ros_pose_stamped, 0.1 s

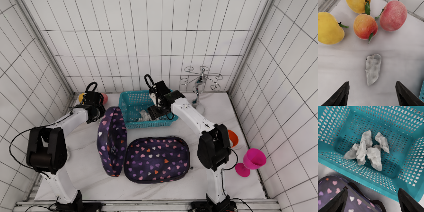R 429 -54 178, 41 24 -88, 50 -87 0, 76. L 471 303 111, 55 23 -80, 49 -87 8, 68. Camera -125 -58 887, 64 0 -76, -1 -100 0
right_pose: {position: {x: 0.4294, y: -0.0542, z: 0.1784}, orientation: {x: -0.936, y: -0.250, z: -0.239, w: 0.067}}
right_gripper: {position: 0.0765}
left_pose: {position: {x: 0.4706, y: 0.3034, z: 0.1111}, orientation: {x: -0.915, y: -0.253, z: -0.310, w: 0.043}}
left_gripper: {position: 0.0684}

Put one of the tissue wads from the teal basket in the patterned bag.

right_pose: {position: {x: 0.4449, y: -0.0505, z: 0.1688}, orientation: {x: -0.944, y: -0.231, z: -0.222, w: 0.077}}
right_gripper: {position: 0.0760}
left_pose: {position: {x: 0.4830, y: 0.3046, z: 0.0877}, orientation: {x: -0.923, y: -0.223, z: -0.309, w: 0.052}}
left_gripper: {position: 0.0697}
